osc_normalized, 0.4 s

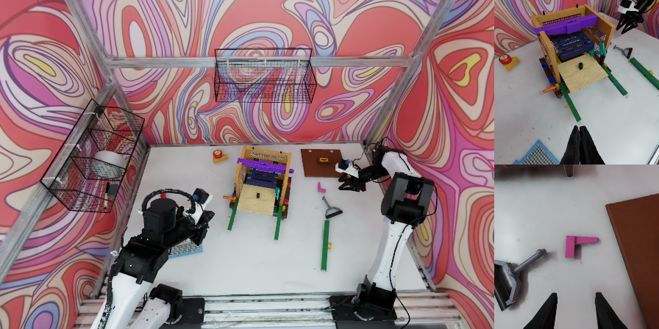R 450 -343 64, 14 62 -77, 96 -27 -4, 37. L 215 172 257, 65 -56 -52, -65 -76 1, 0. Camera -119 63 905, 63 -1 -77, -2 -100 -1

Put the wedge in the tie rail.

[0.026, -0.012, -0.023, 0.028, -0.012, 0.001, 0.19, 0.000, 0.000, 0.000, 0.000, 0.000, 0.000, 1.00]
